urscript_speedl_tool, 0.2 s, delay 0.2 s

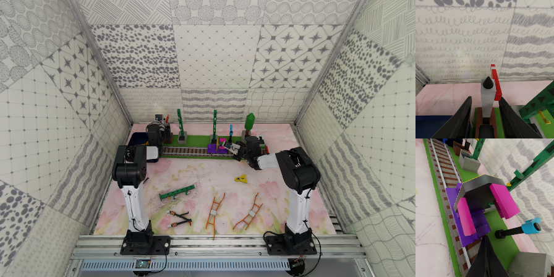R 123 810 614, -60 45 66, 42 -52 74, 0. L -254 742 726, 4 23 97, 100 -1 -4, 46. Camera 878, 0 76 64, 100 0 0

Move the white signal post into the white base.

speedl(in_tool([0.000, 0.000, 0.000, 0.00, 0.00, 0.00]), a=5) # right
rq_move(255) # right
speedl(in_tool([-0.005, -0.004, 0.003, 0.00, 0.00, 0.00]), a=5) # left
rq_move(128) # left
